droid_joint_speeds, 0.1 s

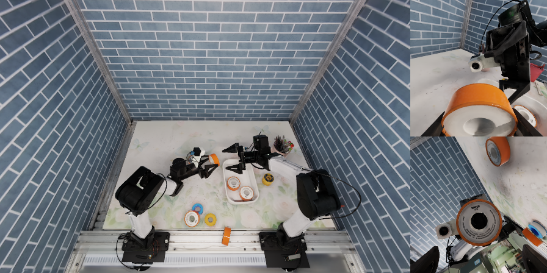R joints 15 97 56 -3 -67 78, 329 -63 167, 5 96 -27, -50 -21 -84, 92. L joints -30 104 33 68 34 -15, 329 6 150, 43 -90 -4, -86 -43 28, 70. Camera -115 50 901, 63 -1 -78, 0 -100 1

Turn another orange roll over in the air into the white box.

[-0.01, 0.02, 0.00, 0.02, -0.03, -0.02, 0.00, 0.01, 0.01, 0.00, 0.04, 0.01, 0.00, 0.67]
